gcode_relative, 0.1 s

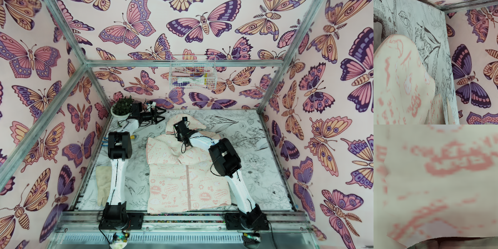R 503 -1 37, 68 4 -73, 6 -100 0, 10. L 609 144 109, 28 -94 -17, -14 -22 96, 92. Camera -106 -17 909, 62 1 -79, 0 -100 0

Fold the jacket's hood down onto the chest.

T1 G91 G1 X-2.1 Y0.7 Z8.1 A0.1 B-0.9 C0.3 S0.0
T2 G91 G1 X0.0 Y0.0 Z0.0 A0.0 B0.0 C0.0 S93.0
